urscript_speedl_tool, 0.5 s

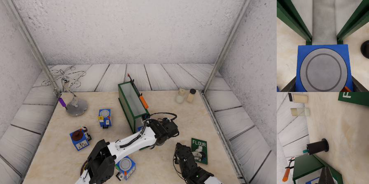R 236 776 352, 5 46 89, -4 89 -46, 0. L 63 758 398, -21 82 53, 93 0 37, 70. Camera 863, 1 72 69, 100 -2 0

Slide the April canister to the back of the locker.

speedl(in_tool([0.000, 0.000, 0.000, 0.00, 0.00, 0.00]), a=5) # right
rq_move(255) # right
speedl(in_tool([-0.004, 0.017, 0.012, -0.07, -0.01, 0.02]), a=5) # left
rq_move(176) # left
